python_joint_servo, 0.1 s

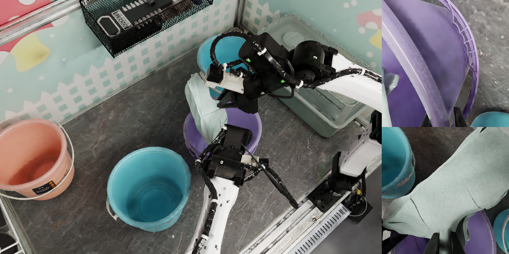R joints 33 90 104 -63 -6 -13, 326 -70 308, 48 44 -76, 73 -68 8, 9. L joints -56 92 77 -44 -8 78, 252 -15 163, 42 -34 -84, -64 54 -54, 13. Camera 7 286 962, 41 -32 -86, -62 -79 0
right.servo_j([0.580, 1.574, 1.811, -1.107, -0.109, -0.230])
right.gripper.move(0.009)
left.servo_j([-0.975, 1.603, 1.349, -0.771, -0.147, 1.353])
left.gripper.move(0.013)

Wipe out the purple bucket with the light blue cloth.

right.servo_j([0.548, 1.525, 1.929, -1.164, -0.061, -0.063])
right.gripper.move(0.000)
left.gripper.move(0.000)
